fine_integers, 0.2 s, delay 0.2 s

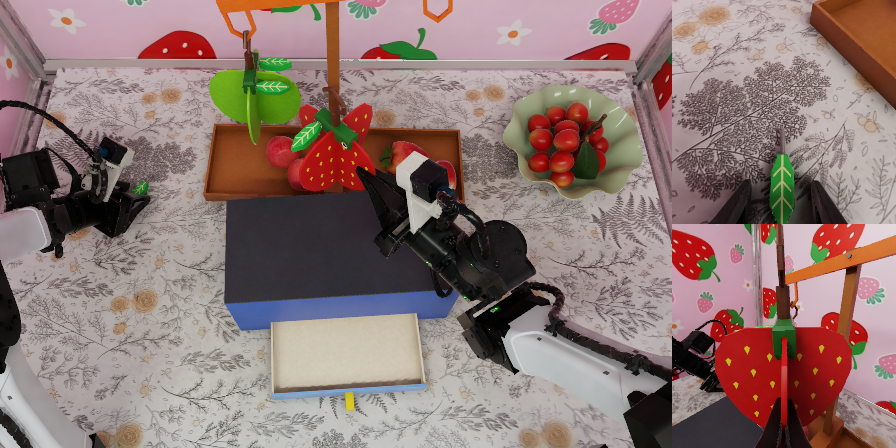R 356 -37 268, 70 70 12, 71 -71 1, 3. L 466 351 14, 62 -40 -68, -54 -84 0, 44. Camera 5 -6 867, 43 1 -90, 0 -100 -1
35590,-3698,26802,-16319,-6861,-18538,260,46601,35093,1381,25777,-7573,11305,4402

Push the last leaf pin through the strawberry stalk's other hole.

35585,-3694,26812,-16315,-6860,-18539,0,46590,35112,1356,25796,-7568,11296,0
